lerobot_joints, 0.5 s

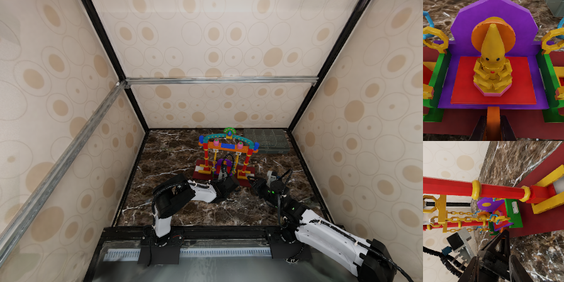R joints 39 39 12 4 6 81, 233 -143 151, 78 50 -38, -21 -35 -91, 29. L joints -60 107 51 5 -39 -38, 295 -8 54, 78 -13 -61, -15 -99 1, 12. Camera -126 71 897, 65 -2 -76, -2 -100 0
{"right_j1.pos": 39.4, "right_j2.pos": 38.9, "right_j3.pos": 12.3, "right_j4.pos": 4.4, "right_j5.pos": 5.5, "right_j6.pos": 81.1, "right_grip.pos": 32, "left_j1.pos": -59.6, "left_j2.pos": 106.8, "left_j3.pos": 51.2, "left_j4.pos": 5.4, "left_j5.pos": -39.2, "left_j6.pos": -37.6, "left_grip.pos": 13}

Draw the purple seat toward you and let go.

{"right_j1.pos": 39.4, "right_j2.pos": 38.9, "right_j3.pos": 12.3, "right_j4.pos": 4.4, "right_j5.pos": 5.5, "right_j6.pos": 81.1, "right_grip.pos": 33, "left_j1.pos": -60.5, "left_j2.pos": 103.1, "left_j3.pos": 53.1, "left_j4.pos": -6.7, "left_j5.pos": -34.0, "left_j6.pos": -41.1, "left_grip.pos": 0}
